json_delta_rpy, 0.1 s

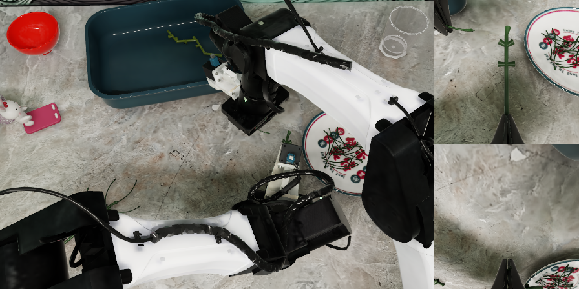R 367 -57 87, 5 2 -100, 70 -71 2, 3. L 250 -104 53, 71 -15 -69, -21 -98 -1, 4. Camera 6 -7 716, 45 2 -89, 1 -100 -1

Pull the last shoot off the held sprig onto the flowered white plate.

{"right": {"position": {"x": 5.4, "y": -11.4, "z": 5.3}, "grip": 0.00}, "left": {"grip": 0.00}}
